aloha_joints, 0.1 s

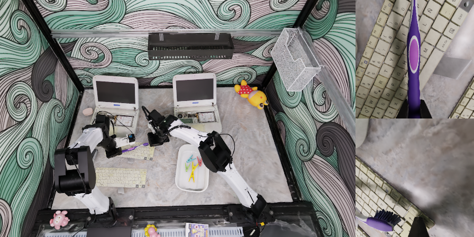R joints 47 146 122 -49 -18 29, 345 135 16, -2 42 -91, 34 -85 -40, 0. L joints 6 99 59 -48 12 76, 297 297 41, 5 -21 -98, -94 -33 2, 13. Camera -111 33 987, 53 -3 -84, -3 -100 1
[0.096, 1.732, 1.029, -0.843, 0.217, 1.326, 0.14, 0.816, 2.543, 2.130, -0.855, -0.321, 0.507, 0.00]

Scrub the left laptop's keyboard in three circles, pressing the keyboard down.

[0.123, 1.691, 1.007, -0.854, 0.193, 1.339, 0.12, 0.816, 2.546, 2.113, -0.864, -0.314, 0.515, 0.00]
